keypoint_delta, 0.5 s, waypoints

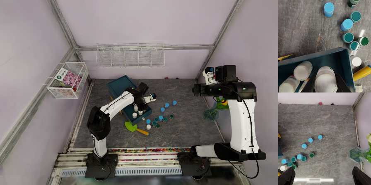R 363 501 421, -1 77 64, 100 0 2, 89. L 47 734 445, 35 92 15, 37 0 -93, 32. Camera 891, 1 78 62, 100 -1 0

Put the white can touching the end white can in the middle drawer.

R500500500500500500500500500 L503496503508495505515496493
